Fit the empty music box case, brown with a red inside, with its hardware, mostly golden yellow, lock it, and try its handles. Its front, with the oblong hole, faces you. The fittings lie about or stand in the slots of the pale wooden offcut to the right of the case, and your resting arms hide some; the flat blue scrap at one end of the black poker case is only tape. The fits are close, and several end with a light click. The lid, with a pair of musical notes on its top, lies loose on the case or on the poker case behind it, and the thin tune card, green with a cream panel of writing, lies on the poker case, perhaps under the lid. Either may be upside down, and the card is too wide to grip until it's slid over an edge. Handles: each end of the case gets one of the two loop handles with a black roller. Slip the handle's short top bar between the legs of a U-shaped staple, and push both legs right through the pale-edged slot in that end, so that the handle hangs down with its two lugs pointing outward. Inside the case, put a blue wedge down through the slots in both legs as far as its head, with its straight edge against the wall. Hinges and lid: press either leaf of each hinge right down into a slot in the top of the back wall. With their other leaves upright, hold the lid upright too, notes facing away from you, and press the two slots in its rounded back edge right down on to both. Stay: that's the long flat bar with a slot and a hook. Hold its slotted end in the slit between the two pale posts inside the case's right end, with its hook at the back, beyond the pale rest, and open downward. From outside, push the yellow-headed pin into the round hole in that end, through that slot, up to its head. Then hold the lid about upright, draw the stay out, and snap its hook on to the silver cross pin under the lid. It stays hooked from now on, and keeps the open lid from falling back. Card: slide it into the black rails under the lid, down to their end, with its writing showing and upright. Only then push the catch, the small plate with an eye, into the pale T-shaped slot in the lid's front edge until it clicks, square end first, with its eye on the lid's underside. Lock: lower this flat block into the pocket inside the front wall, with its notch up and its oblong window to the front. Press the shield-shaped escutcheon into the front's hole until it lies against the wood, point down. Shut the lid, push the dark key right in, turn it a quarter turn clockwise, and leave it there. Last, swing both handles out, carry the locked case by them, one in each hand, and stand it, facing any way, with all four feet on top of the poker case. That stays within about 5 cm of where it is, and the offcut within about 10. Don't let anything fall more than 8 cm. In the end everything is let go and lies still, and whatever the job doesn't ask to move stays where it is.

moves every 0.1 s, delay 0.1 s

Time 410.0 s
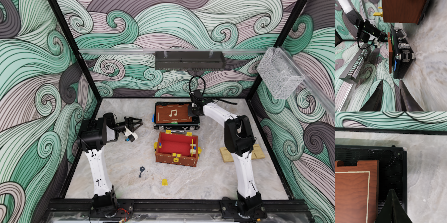C549 R543700419498583556600500503000 L462697397594505533495600498032

R487497499
R487497499
R486497499
R484497498
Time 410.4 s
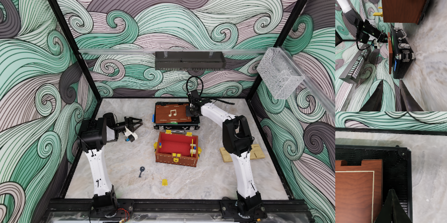C549 R540700419499583556600499503000 L462697397594505533495600498032

R486497498
R487497497
R487497497
R488497498
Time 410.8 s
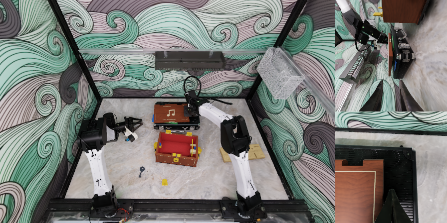C549 R538700419499582557600499503000 L462697397594505533495600498032

R490497498
R492497498
R494497498
R494497498
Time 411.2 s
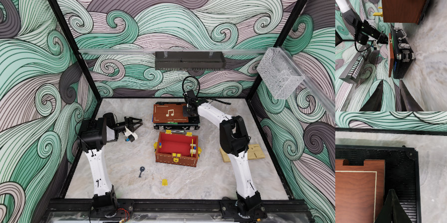C549 R536700419499582557600499503000 L462697397594505533495600498032

R494497498
R495497498
R496498499
R498499499
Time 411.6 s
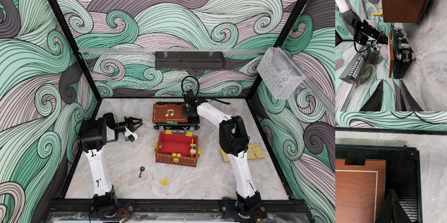C549 R535700418499583556600499503000 L462697397594505533495600498032

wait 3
R497500500
R493500501
R491500501
R489500501
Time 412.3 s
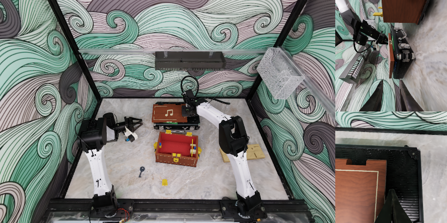C549 R534700418499583556600499503000 L462697397594505533495600498032

R493501500
R494501500
R494501501
R495501501
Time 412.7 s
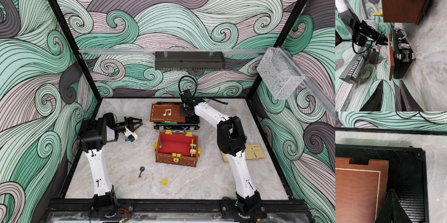C549 R531699418498583556600500503000 L462697397594505533495600498032

R496501501
hold
hold
hold
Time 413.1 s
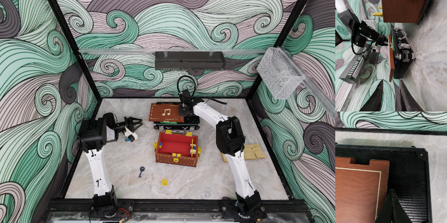C549 R530700419498583556600500503000 L462697397594505533495600498032

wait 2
R506501501
R512501501
R511489501
R510477501
R507463498501500500514
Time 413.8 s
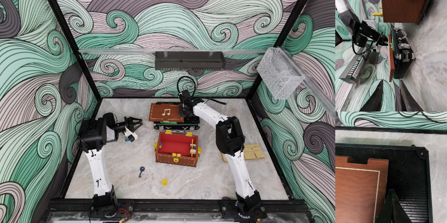C549 R530700418499583555600499503000 L462697397594505533495600498032

R506452497501500501506
R507449482500502501505
R509445468498503501500
R511451456498504500505
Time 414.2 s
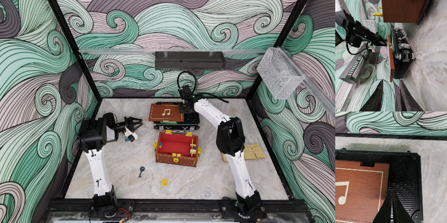C549 R530691418499584555600500502005 L462697397594505533495600498032

R509456450499504500500
R510466448499505500500
R511477450499505500500
R512483453500506500500
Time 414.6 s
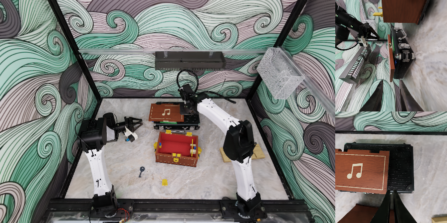C549 R530680403499585553600500501008 L462697397594505533495600498032

R512485453501506500500
R511485454502505500507
R511486454503505500507
R511487456503505501500
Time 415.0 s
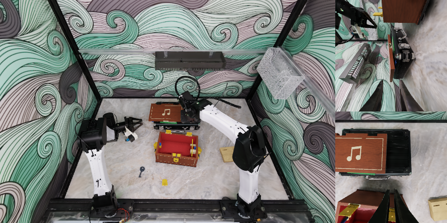C549 R531679387502587550600499498013 L462697397594505533495600498032

R511491457504506501500
R510495458504506501500
R510498459504506501500
R509502461504506501500
